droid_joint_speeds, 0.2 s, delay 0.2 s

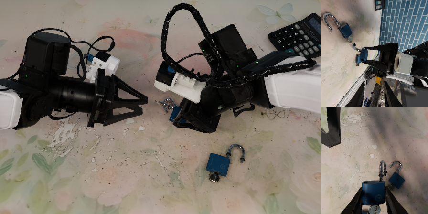R joints 34 92 56 -24 -22 -30, 278 -42 94, 17 57 -81, 94 -33 -4, 37. L joints -22 86 40 8 58 -59, 264 44 152, 6 -94 -33, 7 -33 94, 31. Camera -117 -12 716, 56 2 -83, 2 -100 -1

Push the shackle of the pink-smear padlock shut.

[-0.17, -0.06, -0.01, -0.25, -0.28, -0.55, 1.00, -0.22, 0.23, 0.07, 0.28, -0.20, -0.15, 0.67]
